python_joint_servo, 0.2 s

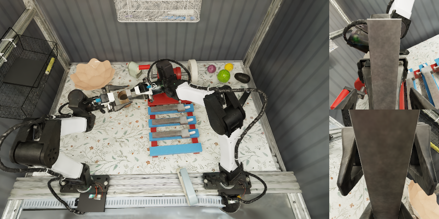R joints 34 114 80 9 -64 -56, 325 102 213, -19 97 -18, 81 25 53, 25. L joints -6 86 30 71 69 21, 301 112 245, 25 -97 7, -79 -25 -56, 66. Camera -177 -38 863, 54 -1 -84, -2 -100 -1
right.servo_j([0.595, 1.996, 1.396, 0.161, -1.120, -0.982])
right.gripper.move(0.025)
left.servo_j([-0.110, 1.507, 0.518, 1.234, 1.196, 0.366])
left.gripper.move(0.066)

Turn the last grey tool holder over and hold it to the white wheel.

right.servo_j([0.590, 1.981, 1.392, 0.119, -1.117, -1.017])
right.gripper.move(0.000)
left.servo_j([-0.089, 1.506, 0.502, 1.270, 1.225, 0.344])
